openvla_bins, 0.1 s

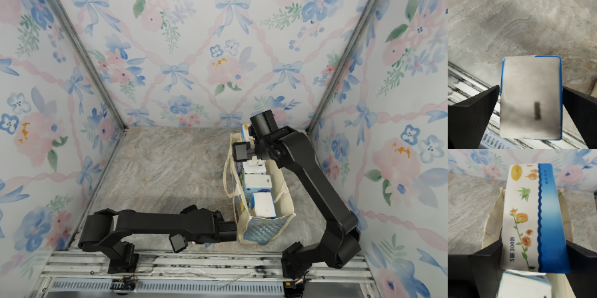R 113 2 684, -12 0 99, 99 -11 12, 51. L -101 300 727, -21 32 93, 88 -36 32, 81. Camera 867, 1 -63 -77

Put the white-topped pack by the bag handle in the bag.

128 128 128 128 128 128 209 128 128 127 129 128 128 117
